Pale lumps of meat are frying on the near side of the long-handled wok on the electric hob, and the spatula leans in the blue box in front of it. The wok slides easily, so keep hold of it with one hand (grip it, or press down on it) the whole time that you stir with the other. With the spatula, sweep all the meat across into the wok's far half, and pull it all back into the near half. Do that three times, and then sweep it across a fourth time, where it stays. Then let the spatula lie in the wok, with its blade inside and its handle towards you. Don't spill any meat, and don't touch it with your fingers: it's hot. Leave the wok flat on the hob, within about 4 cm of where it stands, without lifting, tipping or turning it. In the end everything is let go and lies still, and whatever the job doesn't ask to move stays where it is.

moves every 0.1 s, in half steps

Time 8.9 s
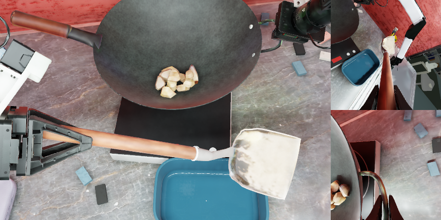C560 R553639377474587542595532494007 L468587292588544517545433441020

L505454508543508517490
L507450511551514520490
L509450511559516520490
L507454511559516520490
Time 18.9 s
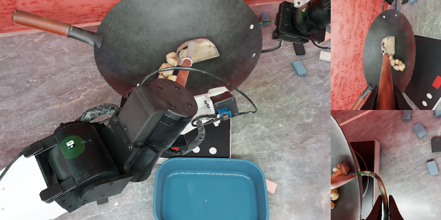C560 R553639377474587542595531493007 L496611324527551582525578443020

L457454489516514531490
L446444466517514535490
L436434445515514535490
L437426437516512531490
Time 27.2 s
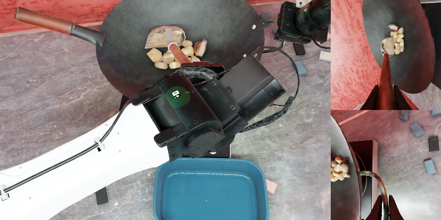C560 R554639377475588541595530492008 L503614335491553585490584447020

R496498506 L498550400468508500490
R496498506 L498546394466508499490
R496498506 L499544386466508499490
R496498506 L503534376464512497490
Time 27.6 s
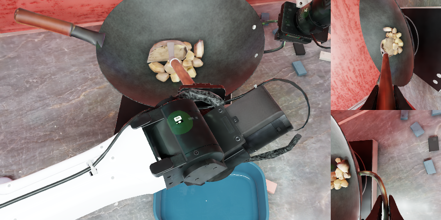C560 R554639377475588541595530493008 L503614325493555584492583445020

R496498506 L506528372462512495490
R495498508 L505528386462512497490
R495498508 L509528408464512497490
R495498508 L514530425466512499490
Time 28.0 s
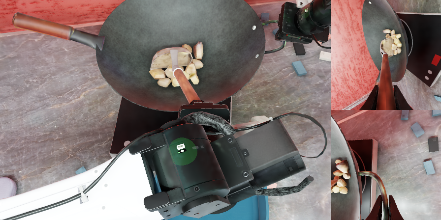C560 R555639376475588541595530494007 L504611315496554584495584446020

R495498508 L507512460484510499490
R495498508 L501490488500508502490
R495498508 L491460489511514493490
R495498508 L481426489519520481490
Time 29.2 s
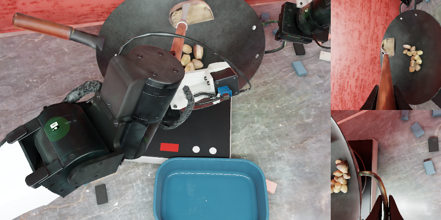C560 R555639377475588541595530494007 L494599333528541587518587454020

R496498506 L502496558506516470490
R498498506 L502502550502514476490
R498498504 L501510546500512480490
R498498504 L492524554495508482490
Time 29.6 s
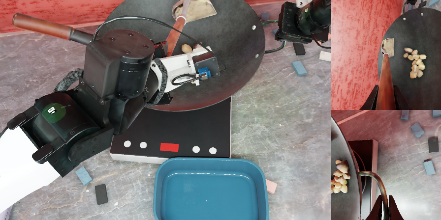C560 R555639377475588541595530494007 L491603341533539586525584452020

R498500504 L493528546495504488490
R498500504 L498548522486504501490
R498498504 L502566500479504512490
L502556496481504513490
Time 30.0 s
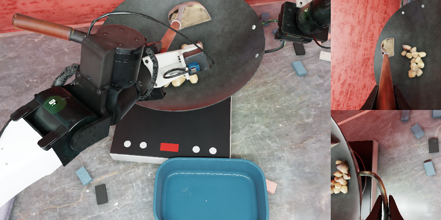C560 R555639377475587541595530495007 L489608345533544584524582448020

L498562472477502514490
L496570450471500514490
L494570449471500514490
L487576429465500517490
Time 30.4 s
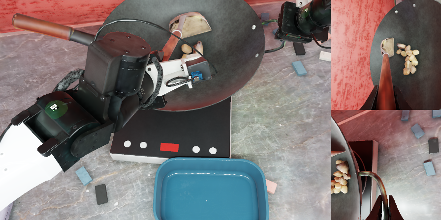C560 R555639377475587541595530495007 L489610341533547582523580445020

L484578417458502521490
L483580408456502523490
L484578398450504524490
L484576389446504526490
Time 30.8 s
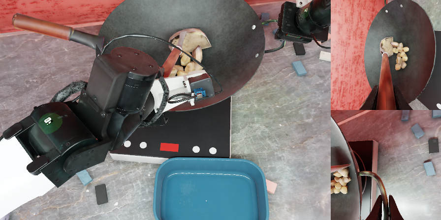C560 R555639377475587541595530495007 L490611333531553579521577440020

L486572395446506526490
L491558381444510524490
L494542371442514522490
L501534386451516516490
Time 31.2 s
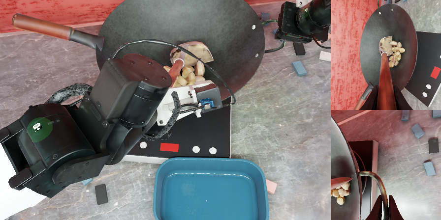C560 R554639377475587541595530495007 L491608325530559575519573435020

L507528410463516511490
L501518460481504509490
L496496494498496506490
L490466493509488509490
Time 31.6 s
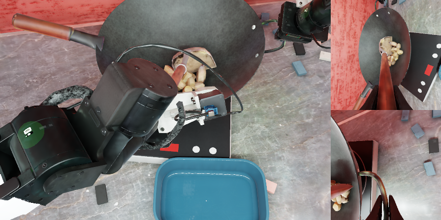C560 R554639377475587541595530495007 L492605320530560574518572433020

L485436489519482513490
L496400478522486506490
L504378472520492496490
L497414488514492495490
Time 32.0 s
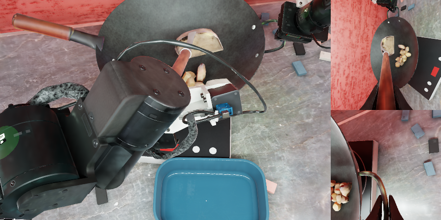C560 R554639377475587542595530495007 L494592316530553579519578441020

L490462499508490501490
L485506507501490508490
L487514507499490510490
L491512507499492508490
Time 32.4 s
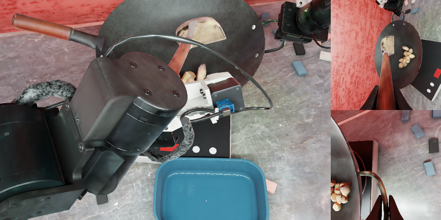C560 R554639377475587542595530495007 L494586314530550581521580444020

L493510508500492506490
L498508506500494504490
L498502504
L498496502
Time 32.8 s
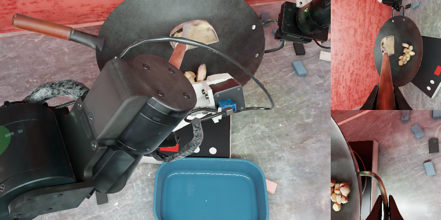C560 R554639377475587542595530495007 L493588315526551582520580444020

L498494500
L500494500
L500494500
L502494500
L502494500
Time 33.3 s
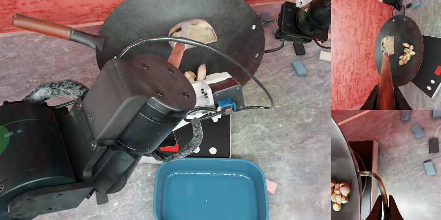C560 R554639377475587542595530495007 L493588315526551582521580444020

L502496500
hold
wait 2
L502510472497498508490
L502520442497496514490
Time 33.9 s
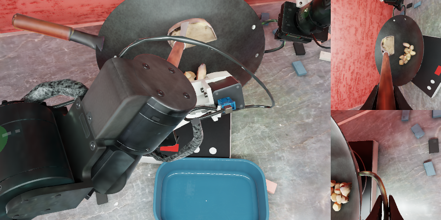C560 R554639377475587542595530495007 L493587315526550582521580444020

L500528420498492520490
L491526439499490516490
L474522446499490510490
L466516443502492502490
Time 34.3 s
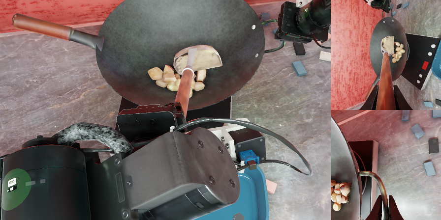C560 R554639377475587542595530495007 L496591301524553581515580442020

L466512441502494500490
L470518442492502497490
L469524454480506497490
L483546481474510502490
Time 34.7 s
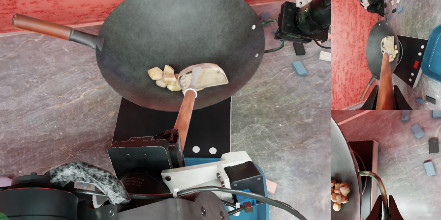C560 R554639377475587542595530495007 L496592292529555578517577439020

L502568494469520506490
L514584521479514516490
L526592532486512525490
L531576516488512521490
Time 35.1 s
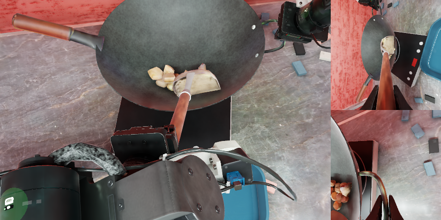C560 R554639377475587542595530495007 L495598298526559576514576436020

L530574528492510521490
L527580542492506523490
L524584554494504526490
L519582566496500528490
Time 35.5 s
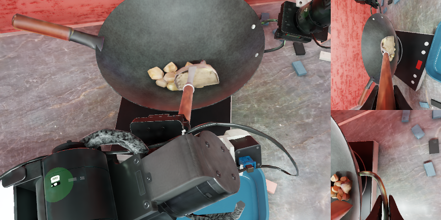C560 R554638377475587542595530495007 L498602304523559577511577438020

L512580577500496530490
L503574568498496528490
L494562574502494528490
R500502494 L488552585504490526490
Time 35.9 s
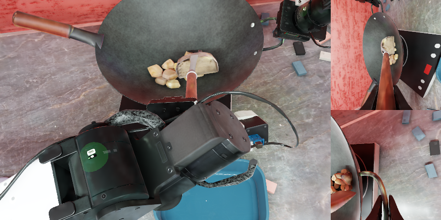C560 R554638379475586544595531493007 L501606314520557580509580440020

R503502492 L486550583504488526490
R503502488 L481546595506484527490
R505504484496494496493 L474540604508480527490
R505504482494492494493 L469540590506482525490
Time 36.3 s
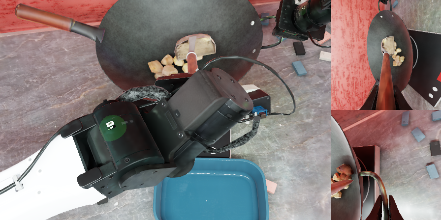C560 R554638380475586545594533491007 L503606324517554582511582444020

R505504482494492494493 L461536561502488528490
R505502482494494494493 L455530543502490528490
R503504482494492494493 L449518516503502534490
R503502482496494494493 L443506488505514538490
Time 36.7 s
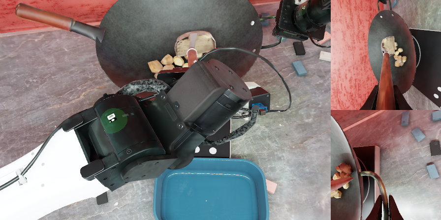C560 R554638380475586545594533491007 L503606326517554582504583445020

R505502482496494494493 L443506482505512536490
R503504484496494496493 L427482454507518543490
R503502484496494496493 L423456432509526543490
R503502484496494496493 L418448418507530541490
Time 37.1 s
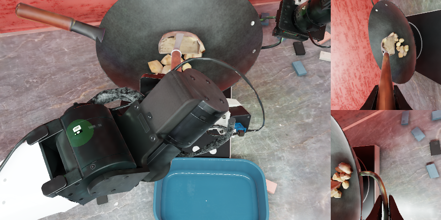C560 R554638379475586544594533490007 L494601320516554583485584448020

R503502486496494496493 L420454416503530536490
R503502486496494496493 L423470424499526538490
R503500490498494496493 L442488445497520534490
R503500492498494496493 L438494447494522530490
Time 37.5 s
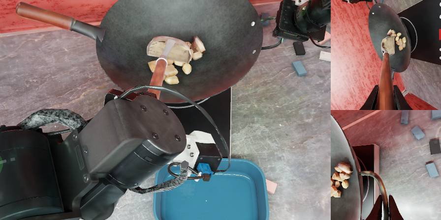C560 R554638379475586544594532490007 L486595309520555581468582452020

R503500492500494496493 L428498444490524525490
R503500492500494496493 L419496434486528523490
R502500494500494496493 L436498445487524517490
R503500492500494496493 L444510450481526515490
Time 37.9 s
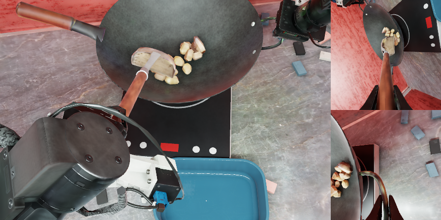C560 R554638379475586544594532490007 L475592302523559577458578453020

R502500494500494496493 L447526454473528512490
R502500494500494496493 L470554478469522510490
R502500494500494496493 L488572501467510508490
R502500494500494496493 L506570504475508508490
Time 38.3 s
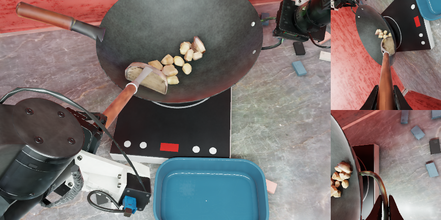C560 R554638379475586544594532490007 L470595302525565571456573448020

R502500494500494496493 L531574516484506505490
R502500494500494496493 L540576523492504501490
R502500494500494496493 L549580536496500496490
R502500494500494496493 L555578546499500492490
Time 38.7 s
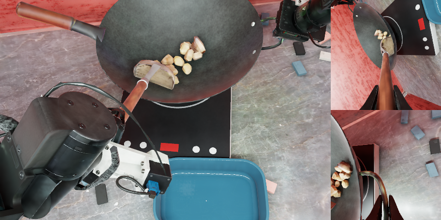C560 R554638379475586544594532490007 L475603308524564573459575448020

R502500494500494496493 L558572553501500488490
R502500494500494496493 L545554538499502492490
R502498494500494496493 L547542542501502486490
R502500494500494496493 L550538552503498482490
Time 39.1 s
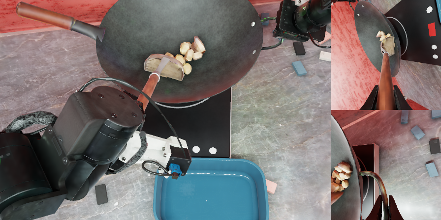C560 R554638379475586544594532490007 L479608314524561575464578449020

R502500494500494496493 L548536554505498480490
R502500494500494496493 L555522566510498475490
R502498494500494496493 L560508577515496467490
R502500494500494496493 L557504568512498471490
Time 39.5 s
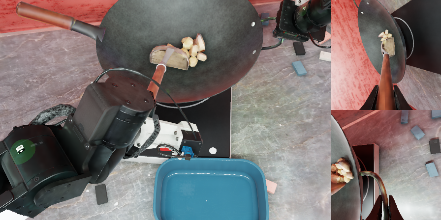C560 R554638379475586544594532490007 L483612321525558578471581449020

R502500494500494496493 L540488551514500475490
R502498494500494496493 L500500500500500500490
R502498494500494496493 L500500500500500500490
R502498494500494496493
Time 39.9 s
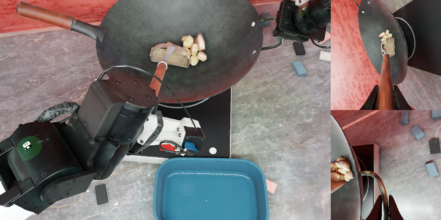C560 R554639379475586544594532490007 L484612323525557578472581449020

R502498494500494496493
R500498494500494496493 L496478472501486492490
R502498494500494496493 L492456441499472482490
R502498494500494496493 L512444447496460472490
R502498494500494496493 L528446468493454465490
